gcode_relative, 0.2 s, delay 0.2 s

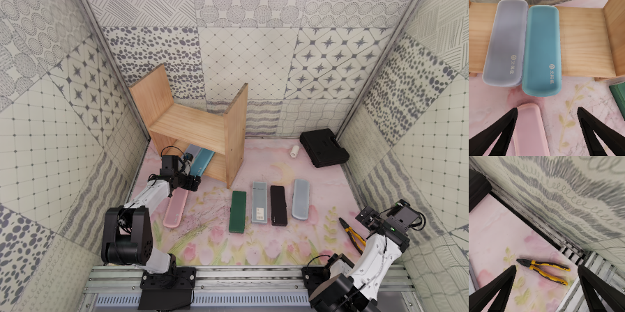R 152 -485 152, 41 -50 -76, -77 -64 0, 92. L 382 262 109, 58 -23 -78, -36 -93 2, 90. Camera -122 63 898, 63 -1 -78, 0 -100 1

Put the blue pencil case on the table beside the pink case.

T2 G91 G1 X11.3 Y1.4 Z-12.6 A0.3 B-0.9 C-0.2 S85.6
